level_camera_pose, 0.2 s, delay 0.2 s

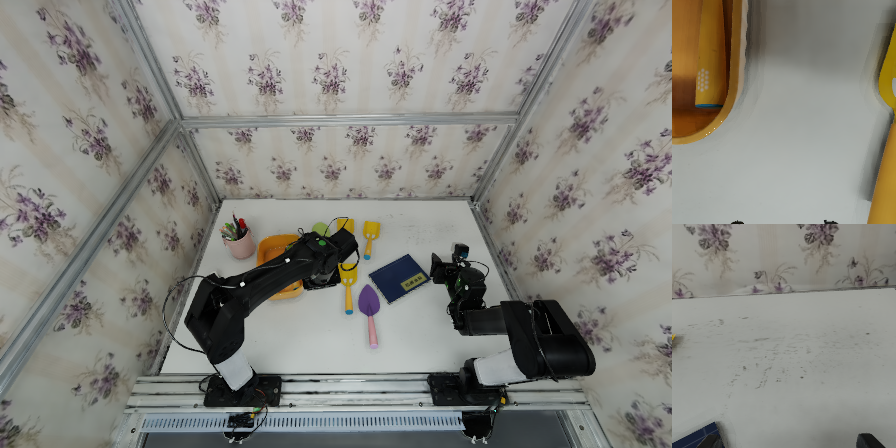R 345 755 493, 1 22 97, 100 5 -2, 59. L -59 734 394, -12 96 26, 97 6 23, 33. Camera 877, -1 76 64, 100 1 0
R586689373501522597600505498059 L485684348488596526597506523033

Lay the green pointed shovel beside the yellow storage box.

R586689373501523597600505498060 L465680362492595530597501523033
